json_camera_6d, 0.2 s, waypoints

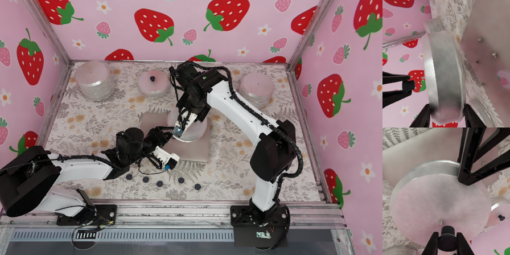R -10 -44 839, -21 30 93, -85 -53 -3, 23. L -76 18 861, 69 -40 60, -41 46 78, 41. Camera 891, 2 -50 -87
{"right": {"position": [-0.010, -0.044, 0.839], "rotation": [-0.483, 0.796, -0.365, -0.849, -0.527, -0.027], "gripper": 0.023}, "left": {"position": [-0.076, 0.018, 0.861], "rotation": [0.596, 0.789, -0.152, -0.413, 0.463, 0.784], "gripper": 0.041}}

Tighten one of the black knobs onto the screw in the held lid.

{"right": {"position": [-0.008, -0.034, 0.847], "rotation": [-0.473, 0.794, -0.381, -0.858, -0.513, -0.005], "gripper": 0.016}, "left": {"position": [-0.081, 0.028, 0.869], "rotation": [0.599, 0.786, -0.152, -0.432, 0.478, 0.765], "gripper": 0.030}}
